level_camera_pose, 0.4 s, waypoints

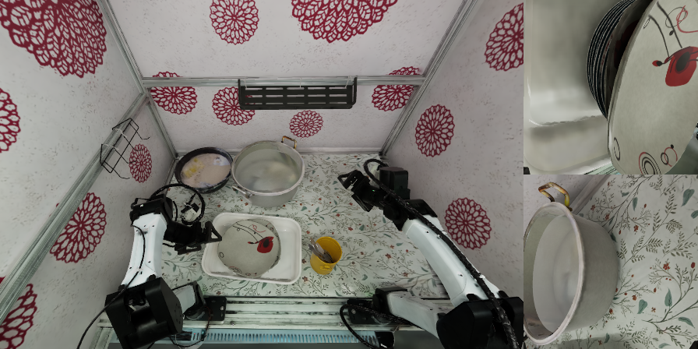R 296 624 462, -32 58 74, 66 71 -27, 94. L -197 695 293, 58 81 8, 81 -59 7, 94. Camera 857, -2 76 64, 100 2 0
R574656366468558574566571473094 L451674323558581508581441507094

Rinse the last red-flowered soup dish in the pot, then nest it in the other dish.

R574656366468559574566571473094 L450674323556582507582443507094
